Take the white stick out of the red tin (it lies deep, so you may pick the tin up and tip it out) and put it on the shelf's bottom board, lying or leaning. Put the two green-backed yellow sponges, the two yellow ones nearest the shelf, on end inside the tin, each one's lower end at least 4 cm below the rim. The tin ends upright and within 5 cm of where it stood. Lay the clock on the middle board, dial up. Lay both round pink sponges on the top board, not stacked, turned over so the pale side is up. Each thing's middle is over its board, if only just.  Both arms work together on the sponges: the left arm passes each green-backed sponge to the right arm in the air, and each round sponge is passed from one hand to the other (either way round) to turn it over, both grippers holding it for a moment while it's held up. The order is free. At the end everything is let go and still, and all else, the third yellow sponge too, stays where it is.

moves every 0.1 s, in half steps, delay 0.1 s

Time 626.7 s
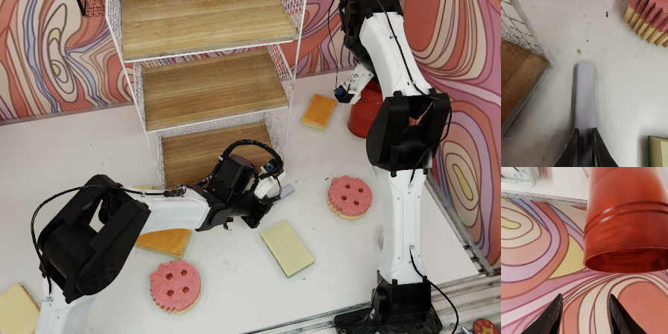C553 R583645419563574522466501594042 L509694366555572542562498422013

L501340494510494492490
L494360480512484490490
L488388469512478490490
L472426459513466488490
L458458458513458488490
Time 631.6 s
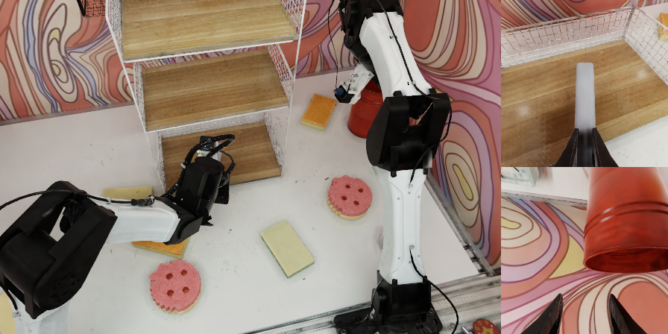C553 R583645419563574522466501594042 L477682382511551585599501487013

L520550541496506499490
L517544526496506499490
L517538518
L514530511
L512526509
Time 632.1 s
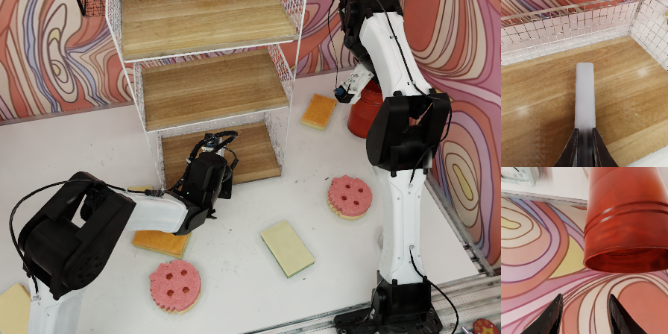C553 R583645419563574522466501594042 L478687388511552585599501486013

L513522507498504498525
L511522506498504498525
L510512500498504500520
L508502491
L504486470
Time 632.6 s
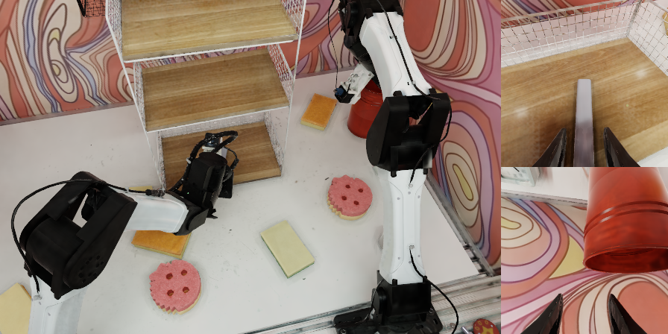C553 R583645419563574522466501594042 L479687388512551585599501486037

L501470449
L493456427
L491444418498504500500
L495454427
L481472426493508503513
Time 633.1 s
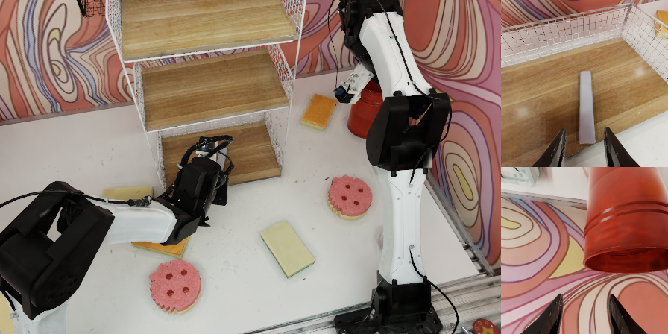C553 R583645419563574522466501594043 L477680379514551585599501483037

L469488422491514506513
L470498428488514508507
L467500432488526510517
L460502436487534512517
L463512445487530512508
